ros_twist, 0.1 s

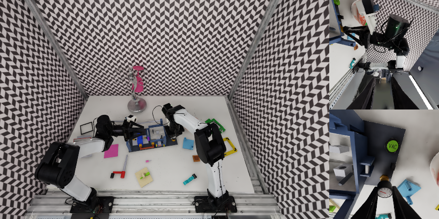R 353 -112 57, 2 0 -100, 33 -94 1, 31. L 299 61 213, 0 -100 0, 26 0 96, 32. Camera -107 -60 880, 63 0 -77, 0 -100 -1

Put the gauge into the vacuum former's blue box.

right_twist: {linear: {x: 0.002, y: -0.001, z: 0.005}, angular: {x: -0.03, y: 0.03, z: 0.07}}
right_gripper: {position: 0.028}
left_twist: {linear: {x: 0.000, y: 0.000, z: 0.000}, angular: {x: 0.00, y: 0.00, z: 0.00}}
left_gripper: {position: 0.033}
